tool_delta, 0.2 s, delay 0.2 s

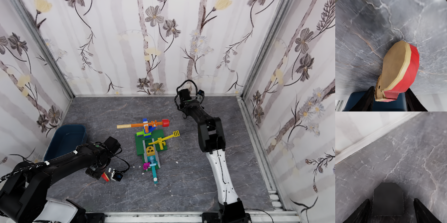R 183 882 753, 47 68 56, 77 -1 -64, 61. L -338 851 343, -37 92 15, -37 1 -93, 42. Camera 903, 0 77 64, 100 0 0

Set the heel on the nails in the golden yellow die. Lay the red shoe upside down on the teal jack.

R497495501503498500501 L500502505499499500501
